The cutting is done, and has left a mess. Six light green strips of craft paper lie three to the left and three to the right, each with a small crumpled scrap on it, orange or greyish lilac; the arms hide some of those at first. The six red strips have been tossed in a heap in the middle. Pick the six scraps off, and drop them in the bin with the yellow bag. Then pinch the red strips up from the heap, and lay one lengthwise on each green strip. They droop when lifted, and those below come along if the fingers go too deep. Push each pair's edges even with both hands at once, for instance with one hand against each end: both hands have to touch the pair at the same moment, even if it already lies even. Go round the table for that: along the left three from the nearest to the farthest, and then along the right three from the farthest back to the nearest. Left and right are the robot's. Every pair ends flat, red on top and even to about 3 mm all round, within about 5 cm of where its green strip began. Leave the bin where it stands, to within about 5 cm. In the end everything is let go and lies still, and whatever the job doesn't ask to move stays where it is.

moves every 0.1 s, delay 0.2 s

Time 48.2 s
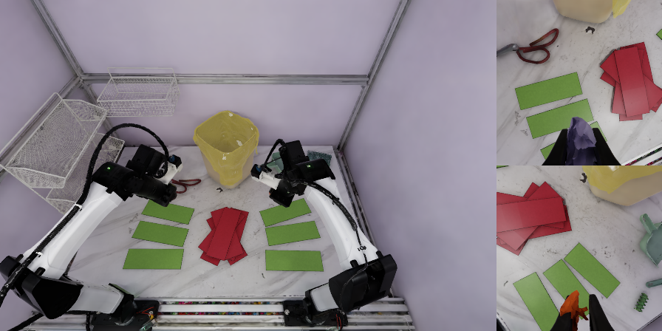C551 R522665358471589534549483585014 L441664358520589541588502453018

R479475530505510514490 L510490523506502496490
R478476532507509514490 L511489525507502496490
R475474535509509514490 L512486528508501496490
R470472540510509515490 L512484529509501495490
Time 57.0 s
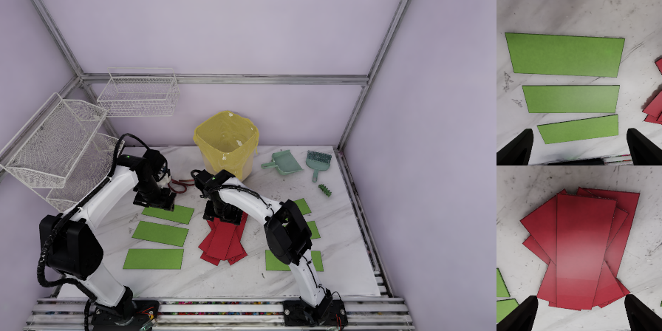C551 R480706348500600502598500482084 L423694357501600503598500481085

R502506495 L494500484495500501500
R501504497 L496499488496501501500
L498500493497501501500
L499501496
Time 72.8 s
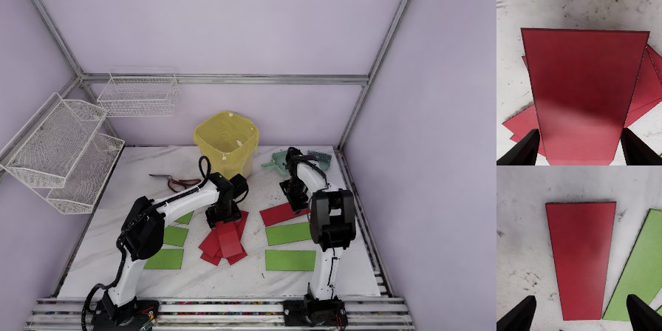C551 R547712372500600499531499405088 L480714351498600498594502534073

R500503499
R500503499
R500502499
R500502500
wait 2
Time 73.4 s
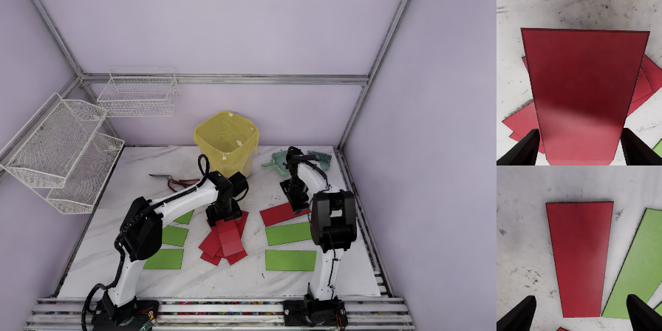C551 R547712371500600499531499405088 L480713352499600499594501534073

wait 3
R487499496500494500500 L487497504500494500500
R475497491500488500500 L473493508500488500500
R465496487500483500500 L462490510500483500500
R458493484500479501500 L458487512500481500500
R459490484501479501500 L460488510501481500500
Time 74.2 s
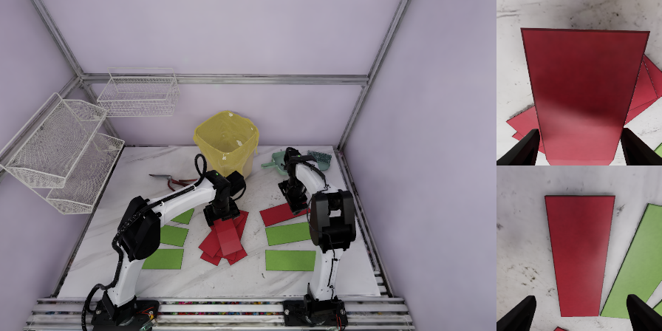C551 R542712369501600498537498407088 L474712354499600498591502542073

R461490484501479501500 L461492508500482500500
R461491483500479501500 L460496506499482501500
R461492482500479500500 L460497508499482501500
R461492482500479500500 L461499508500482501500
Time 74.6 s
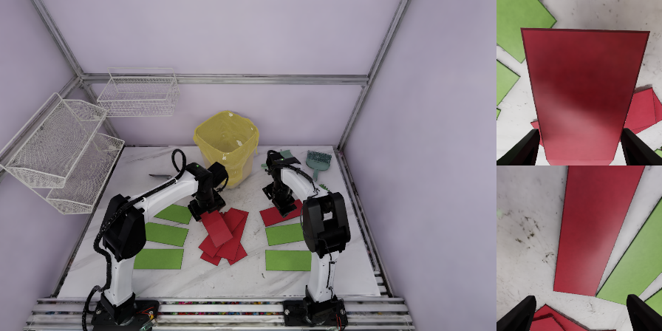C551 R529710365501600499555499417088 L462708358500600499580501559073

R461491483500479501500 L462500507500483501500
R462491485501479501500 L463502507500483500500
R461490487501479501500 L463503509500483500500
R459489489502479501500 L464505509500483500500
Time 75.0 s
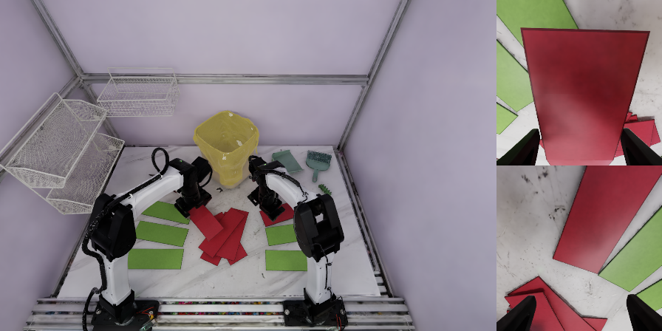C551 R518710360501600498569497428088 L451707361500600499569501572073

R458491489501479501500 L465506508500484500500
R460495487500479501500 L466507507500484500500
R461500486499478500500 L467508508500484500500
R460503486498478499500 L467509508501485500500
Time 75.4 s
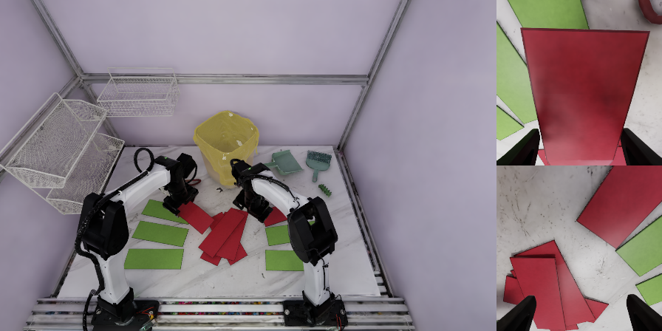C551 R503706355500600501584501445088 L437709365500600498553502585073

R461504487498479499500 L470510507501486500500
R470504490498483499500 L478509504500489500500
R476504491498486499500 L481508505500491500500
R480503493498488499500 L482508505500491500500
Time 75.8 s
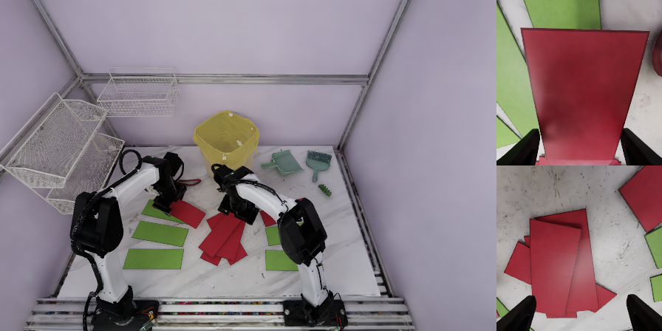C551 R491706351500600501593501463088 L427711368500600498539502592073

R480503494499489499500 L482509503500492501500
R481504493499489499500 L483511502499492501500
R484504494499491499500 L487511500498494501500
R487504496499492499500 L489511500499495501500
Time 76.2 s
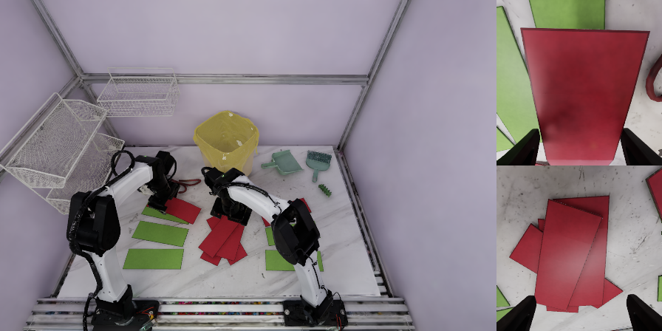C551 R486706349500600500596500471088 L422712370500600500531500595073

R488504497499493499500 L489512500498496501500
R488504497499493499500 L489512499498496501500
R487505496499493499500 L489512500498496501500
R488505497499493499500 L490512499497496501500
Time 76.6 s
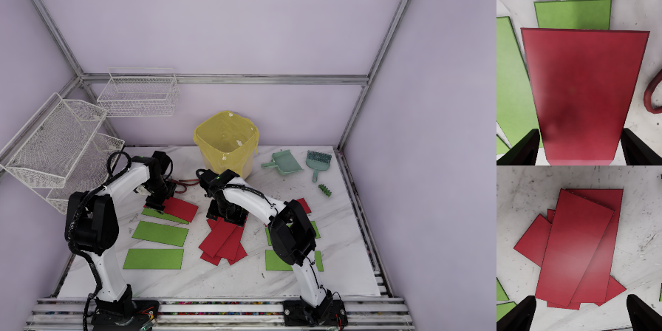C551 R484706348500600500597500475088 L419712371501600501527499596073

R491505498499494499500 L493512498497497501500
R494504499499495499500 L496512497497499501500
R496504499499496499500 L497512496497499501500
R495504499499497500500 L498512496497500501500
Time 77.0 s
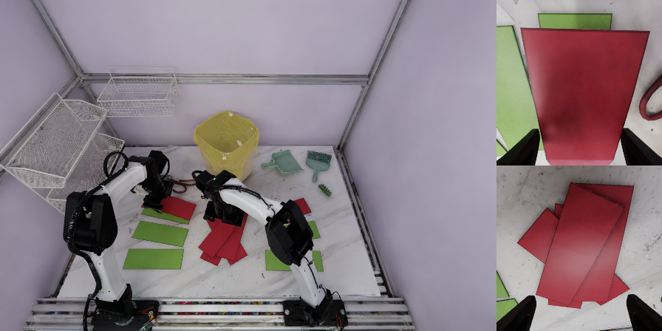C551 R482706347500600500598500479088 L417712372501600502523498597073

R495504500499497500500 L498512496496500501500
R495504500 L498511496497500501500
R496503499 L498509498
R498501499 L498506498
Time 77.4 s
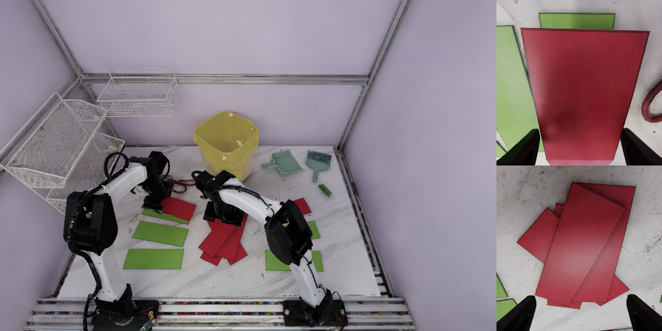C551 R481707347501600500598499481088 L417714371500600500523500597073

L499502500
hold
hold
hold
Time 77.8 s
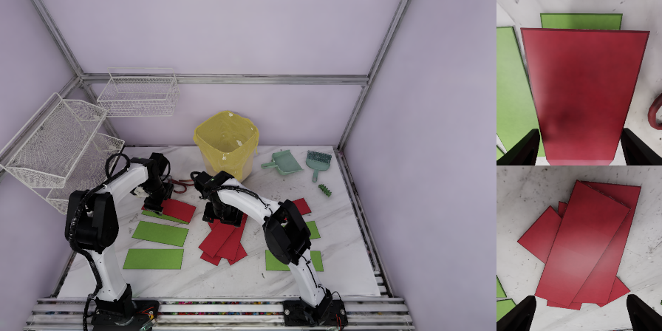C551 R481707347501600500598499482088 L417715371500600499523501597073

R499507503500508499500
R498514506500517498500
R497521510500524497500
R497524512501528497500
R497523513502530497500 L495507501
R498520514503530497500 L491512502500499500500
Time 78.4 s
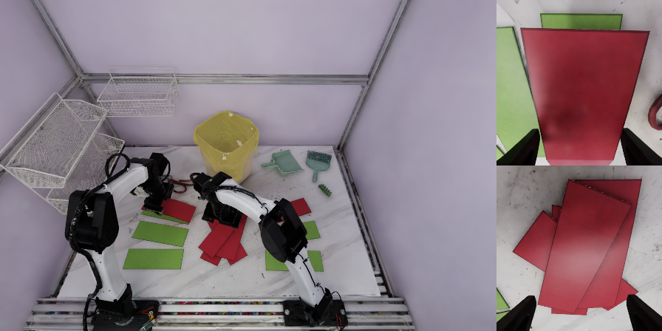C551 R480711348503600498595496470088 L417715371500600499523501597073

R499514512504524498500 L491513502
R501513510504516499500 L494514502
R503511507503510499500 L498512503
R504513506502507499500 L499511502
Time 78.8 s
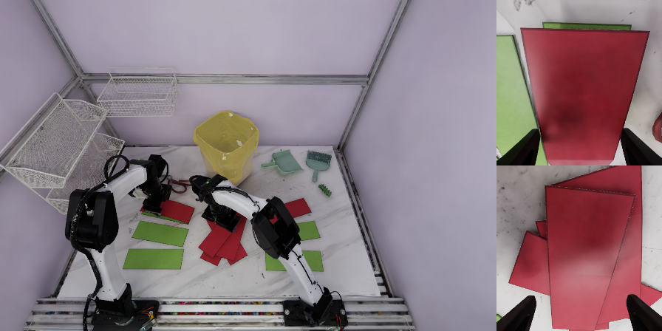C551 R478718350505600497585494448088 L414719371500600498520502598073

R506516503501505498500 L498511502
R508518502501505497500 L498510502
R508518502501504497500 L498509503
R508517502501504497500 L498509503
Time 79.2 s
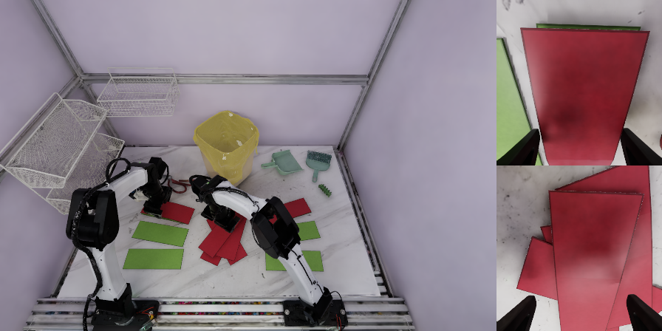C551 R477719351503600499584496446088 L414722371500600498521502598073

R507515502501504497500 L499508502
R507512502501504497500 L499505501
R508510502500503497500 L499502501
R509509501500503497500
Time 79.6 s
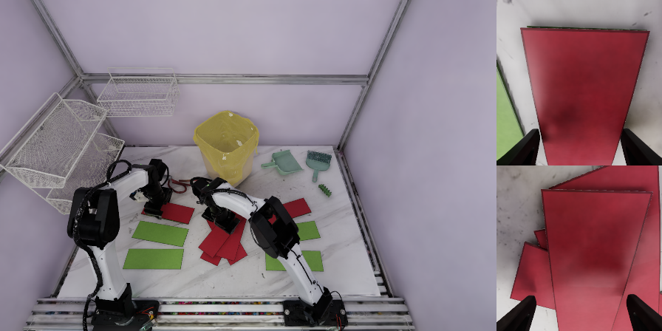C551 R477722351503600499583496445088 L413725371500600499521501598073

R508508501500503497500
R508508501500503497500
R508507501500502497500
R506504501
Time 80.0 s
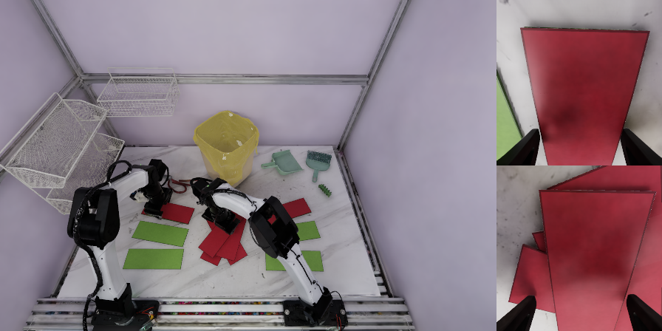C551 R477723351504600499583496444088 L413725371500600499521501598073

R503502501
hold
hold
hold
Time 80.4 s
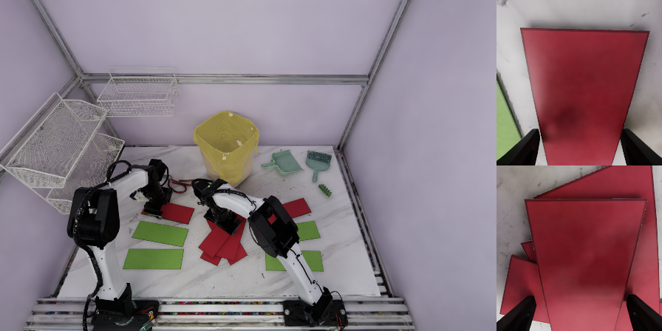C551 R479724352506600499582494443088 L413725372500600499522501598073

R500500500500500500479 L501500500500499500517
R500500500500500500479 L500500500500499500517
R500500500500500500488 L500500500500499500510
R500500500500500500495
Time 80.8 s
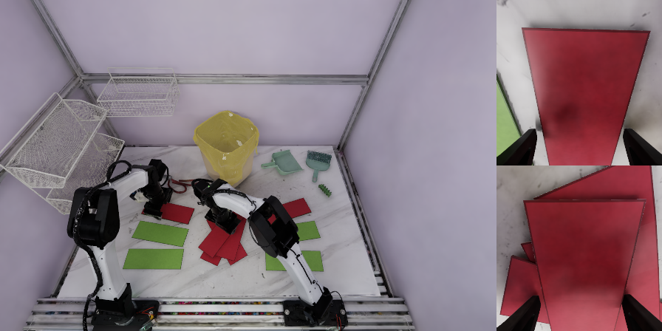C551 R479724352506600499582494443073 L413725372500600499522501598089

R500500500500500500495 L500499500
R500500500500500500495 L500497500
R500479500500500504505 L500473500
R499458500500500507500 L500448500
R499459500500500507500 L500450501
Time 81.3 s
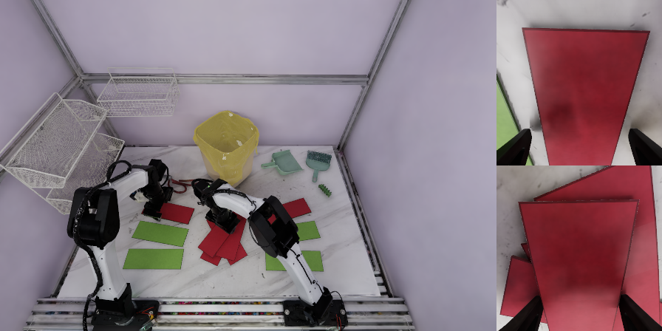C551 R479724352506600499582494443073 L413725371500600498522502598089

R496461500501500507500 L501460501
R494467500502499507500 L500477494
R494473499502498506500 L501486495
R494476499502498505500 L501486499
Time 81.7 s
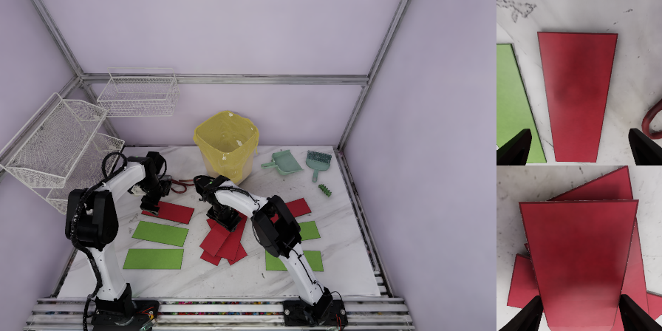C551 R480720352505600498581494441073 L413716372499600498522502598089

R494476499502498505500 L501486501
R494478500502498505500 L501486502
R495484501502499504500 L501488504503500499500
R497494500 L501492503
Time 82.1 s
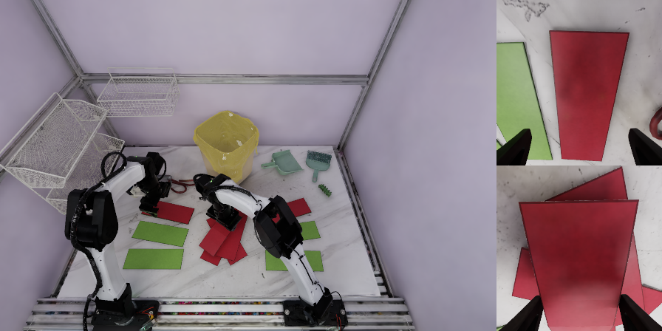C551 R480716352503600499581497442073 L413714371499600497522503598089

L501498501
R500504499
R501504500 L501502499
R501504500
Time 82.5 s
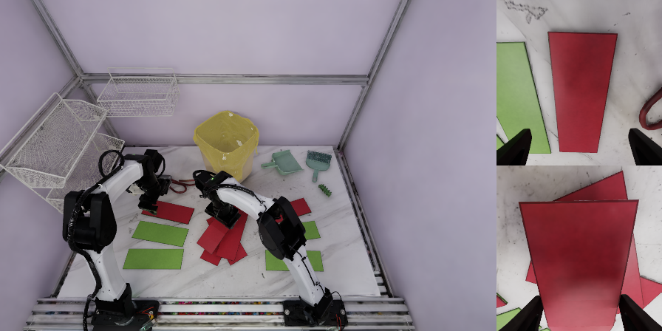C551 R479713352500600500581500442073 L413712372500600499521501598089

R501504500 L501502500
R500504500
R500504500 L501502499
R501504500
R501504500
R501504500
R513499499499504499500 L512500495500508500500
R526495498499508499500 L524498491500516500500
R536490497499512500500 L534496488500523500500
R538480500502514502500 L540493488501527500500
R535476502504515503500 L539492487501527500500
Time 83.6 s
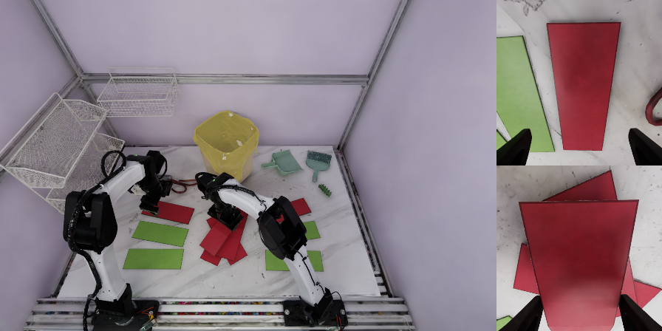C551 R486716350504600496579494439073 L418712370500600498531502595089

R533478501504515503500 L536494486500527501500
R534485499502515502500 L535495485499527501500
R536488499501515501500 L535495484499528501500
R536490499501515501500 L535495485500528501500
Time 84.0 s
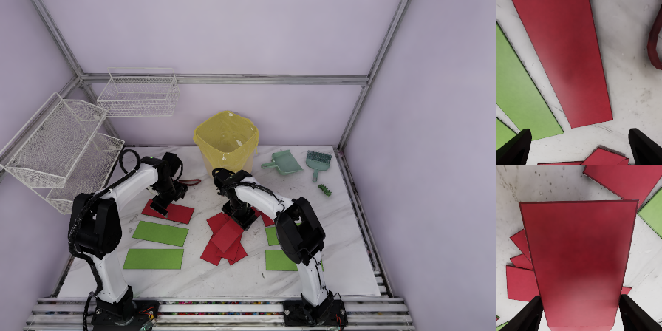C551 R496710350502600498571497430073 L430710367500600499553500585089

R535490499502515501500 L536493487500528500500
R534492498502515502500 L536493488501528500500
R534493498502514501500 L536492489501527500500
R533495498502514501500 L537493490501527500500
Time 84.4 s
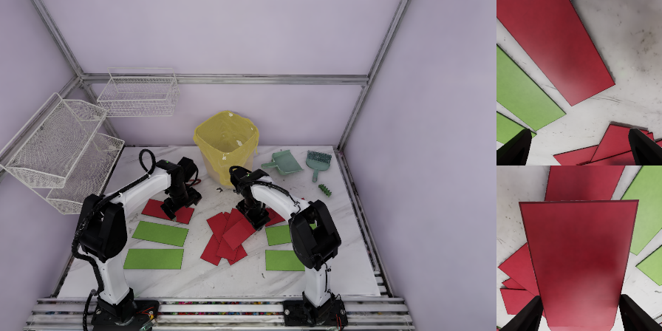C551 R510708349502600497559497419073 L444710360499600498577502564089

R533496499502514501500 L538494490501528500500
R533498498502514501500 L538497491500528500500
R533499499502514501500 L537501490499528501500
R532501499502513501500 L537505490498528502500
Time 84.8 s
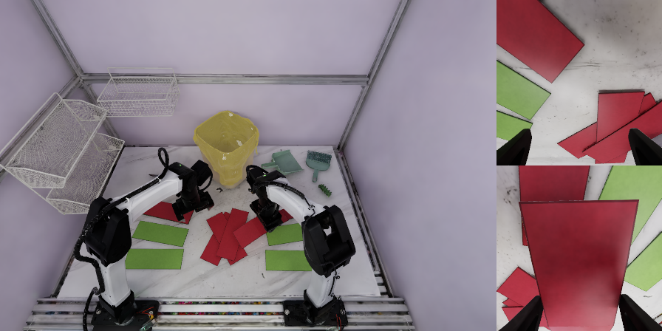C551 R520708349501600497549497413073 L455707357500600500590499543089

R531502499502513501500 L537507488498528502500
R530503499502512501500 L538507488498528502500
R529503499502512501500 L537506489499528502500
R519501500502508501500 L525506493499520502500
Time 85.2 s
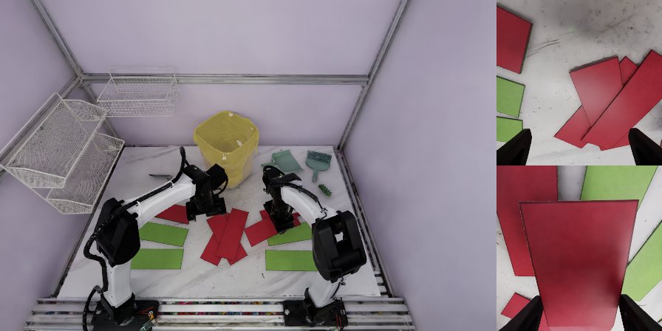C551 R532710348501600497535497406073 L468706352501600500599499513089

R518502500502508501500 L518507495499515502500
R518503500502508501500 L512507497498512502500
R520504499502508501500 L513507499499510502500
R519503499502507500500 L513507499499509502500
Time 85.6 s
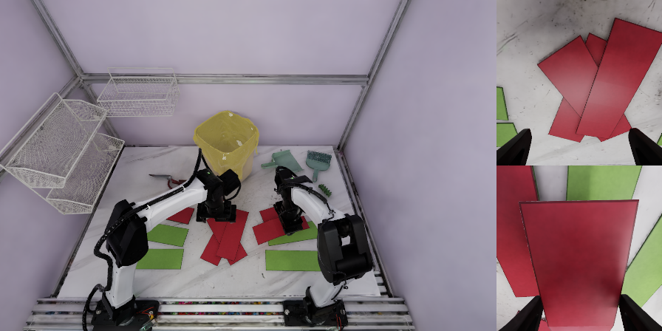C551 R539711347501600498527498404073 L475705349501600500600499497089

R514501500502506501500 L512508497499509502500
R511500500502504500500 L510507498499508502500
R510500500502504500500 L508508499499506502500
R509501500501503500500 L508507500499505502500
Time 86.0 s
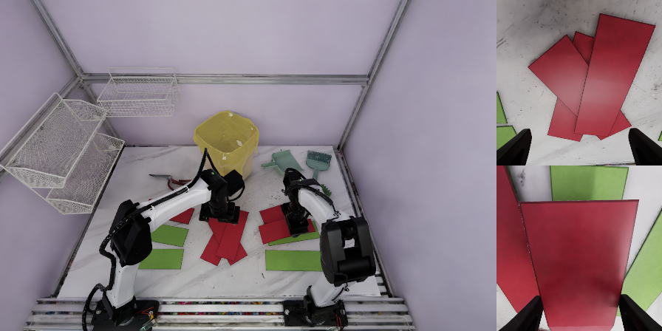C551 R545713347500600498520498402073 L478705348500600500599500489089

R509501499501503500500 L508508500499505502500
R510501499501503500500 L509508500500506501500
R508500499 L507508500500505501500
R505499499 L506508501500504501500
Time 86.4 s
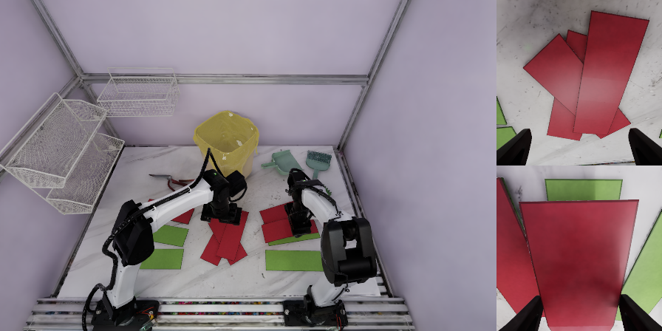C551 R548714347500600498515498401073 L480705347500600500599500485089

R502498500 L505508502499503502500
R501498500 L504508502
R501498499 L504508502
R501498499 L503508501
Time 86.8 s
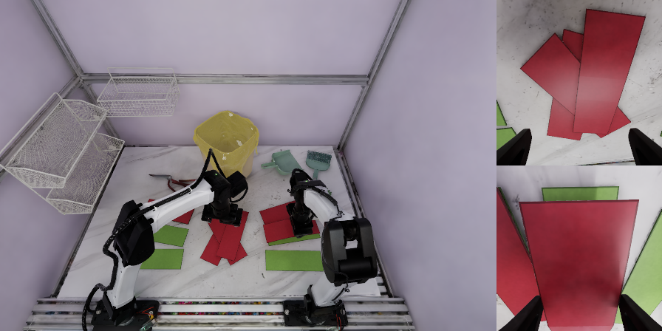C551 R549714347500600498515498401073 L480705347500600500599500483089

R501498499 L503506501
L502503501
hold
hold
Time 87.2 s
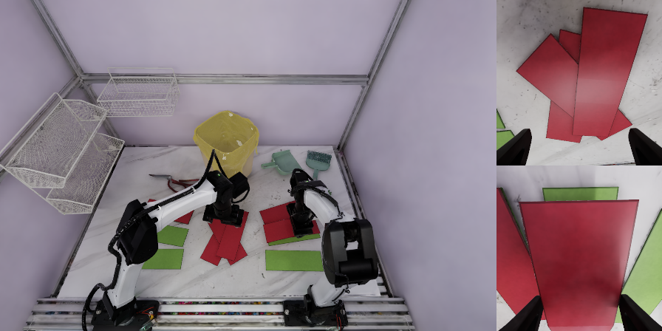C551 R549714347500600499515499401073 L481708347499600499598501481089

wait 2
L508511505501502500500
L517521509501504500500
L516521509501503500500
R503507500 L517524509500504500500
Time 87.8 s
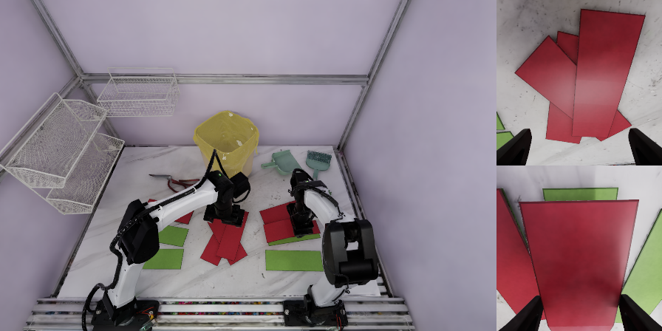C551 R549714347500600499515499401073 L482708348498600499598501480089

R505512500 L515520509501504499500
R507516501 L516518511502504498500
R505513503 L513514508501503499500
R503514505 L509514505
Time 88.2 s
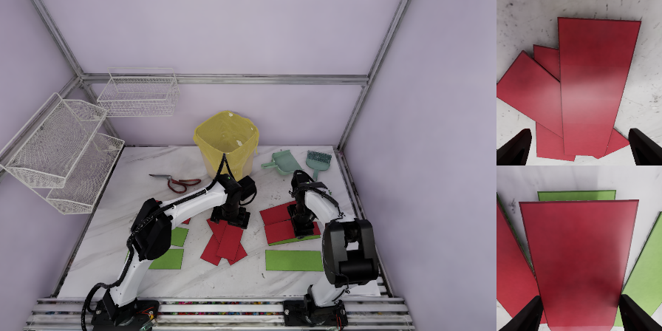C551 R550716346500600499514499401073 L487717350497600498597502476089

R501516504 L506512504
R501518503 L503512502
R501518502 L501514501
R501517502 L500517500
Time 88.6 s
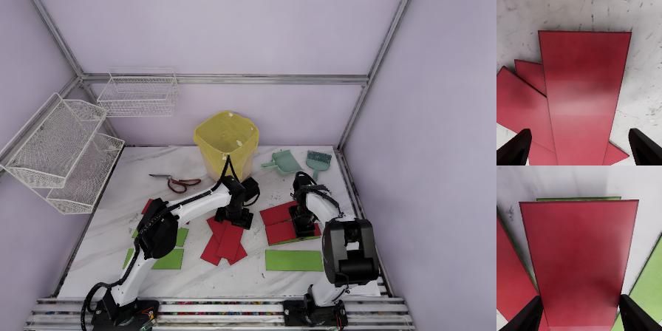C551 R551718346500600500514500401073 L489719351498600499597502474089

R501515502 L499518499
R501516502 L499518499
R501514501 L499516498
R500512501 L499512499
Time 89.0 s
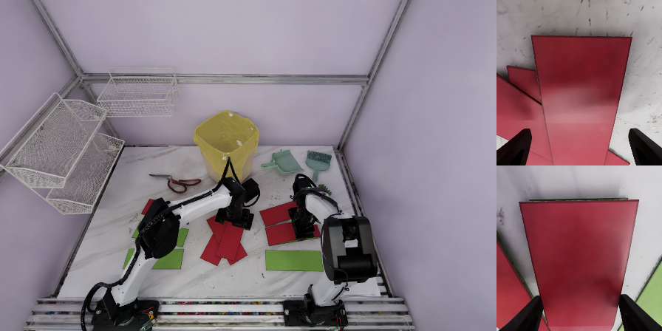C551 R551722347500600501514501401073 L490722352498600499597501474089

R500509501 L499510498
R500508500 L499508499
R500507500 L498508498
R500507499 L498508498
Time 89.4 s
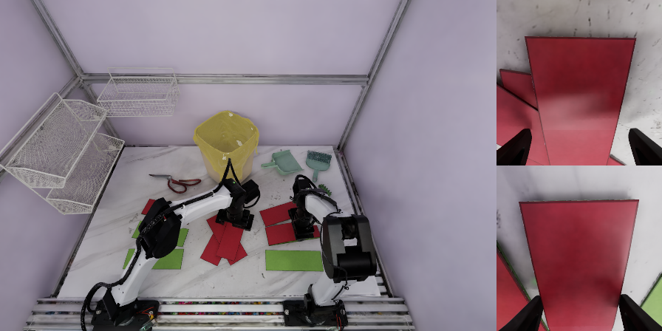C551 R552723347500600501514501401073 L490723352499600499597501474089

R500506499 L498508498
R500503500 L498507498
L498505499
L499502499
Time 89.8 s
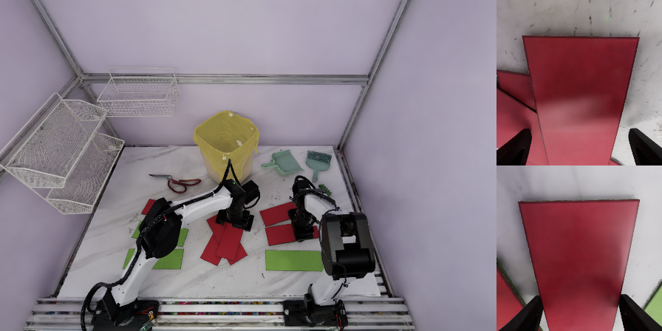C551 R552724347500600499515499401073 L490724352498600499597501474089

hold
hold
hold
hold
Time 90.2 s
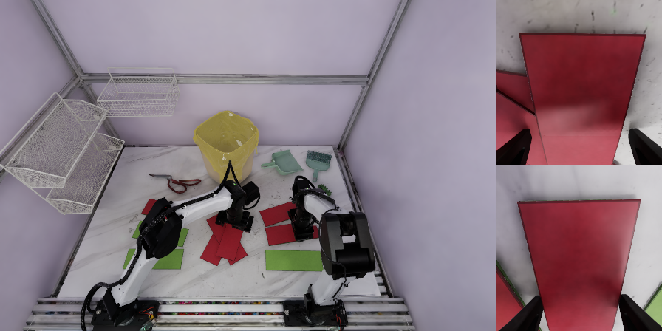C551 R552725347500600499515499401073 L490725351498600499597502474089

R500500500500500500516 L500500500500500500479
R500500500500500500516 L500499500500500500479
R500500500500500500511 L502499500500500498489
L504499499
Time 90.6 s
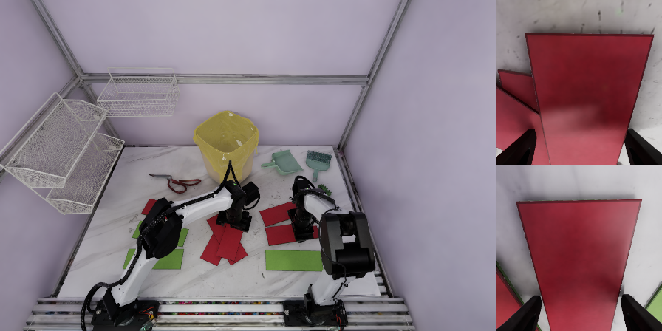C551 R552725347500600499515499401088 L488725352495600500596505474073

R500498500 L504499499
R500497500 L504499499499501498495
R500472500 L504478499499501497505
R500448500 L504457499
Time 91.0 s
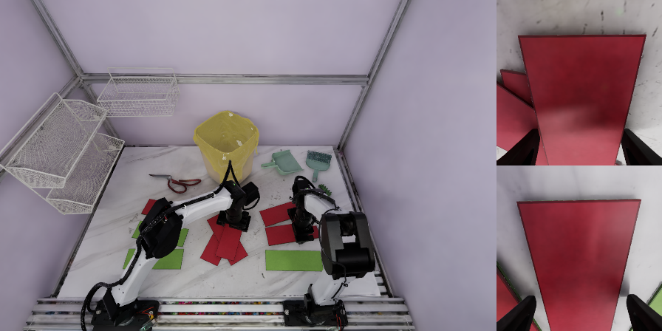C551 R552725347500600499515499401088 L488725352495600500596504474073

R500450502 L504457500
R500463500 L499464502
R501484491 L493479498
R501494490 L490485498501500504500
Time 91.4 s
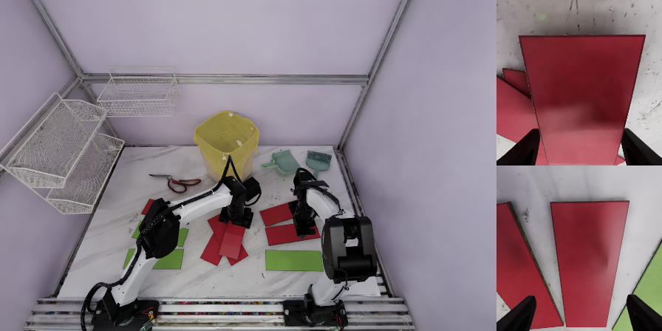C551 R551713350500600502515502401088 L492719352501600499596498473073

R500494495 L492485500502500503500
R500494498 L493485501502500502500
R500494501 L495485502
R500495502 L498485504503500500500
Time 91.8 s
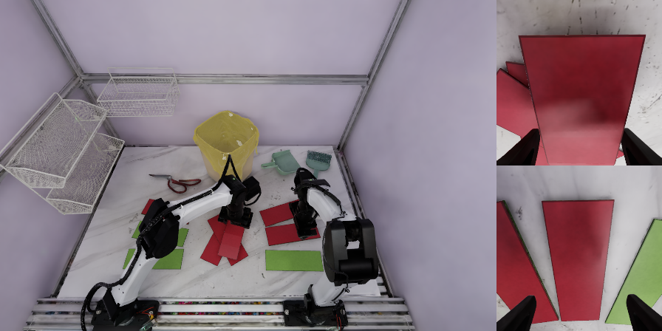C551 R552713347500600497515497401088 L491719351499600497596500473073

R500497503 L499487505504500500500
R500498503 L500491504503500499500
R500499503 L499497502
R500499503
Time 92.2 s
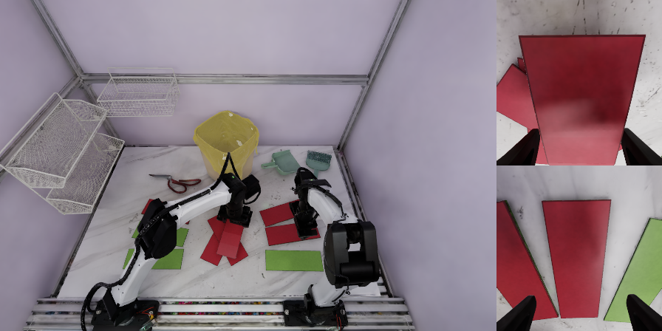C551 R552712346500600498515498401088 L490714351499600499596501473073

R500500502 L499504500
L500504499
L500504499
L499504499
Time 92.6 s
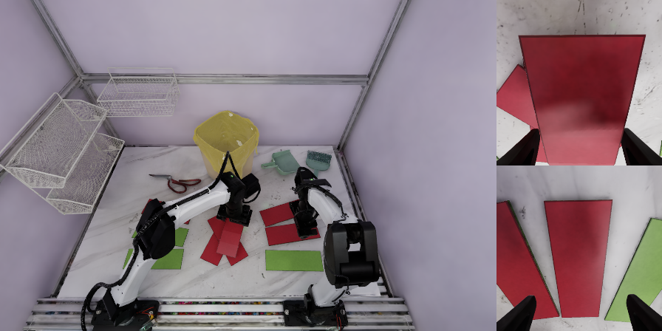C551 R552712347500600499515499401088 L490714352499600500596501473073

L499504499
L499504499
L500503499
L500502500
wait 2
